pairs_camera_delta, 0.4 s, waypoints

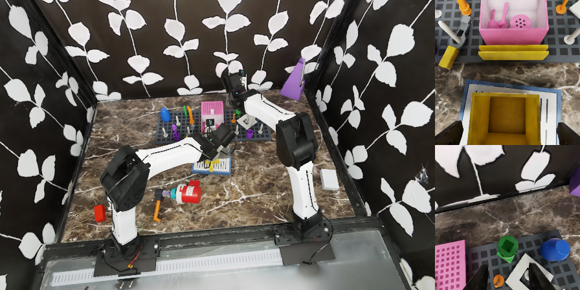R 99 -209 1001, 14 -29 95, 98 15 -10, 39. L -23 14 921, -1 -5 100, 100 -4 1, 89. Camera 880, -1 -55 -84

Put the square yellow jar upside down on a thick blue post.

R: position x=+0 y=+0 z=+0 rotation rx=-0.3 ry=+0.1 rz=-0.1 grip=-1 | L: position x=-2 y=+7 z=+17 rotation rx=-1.7 ry=+0.3 rz=+1.6 grip=+1
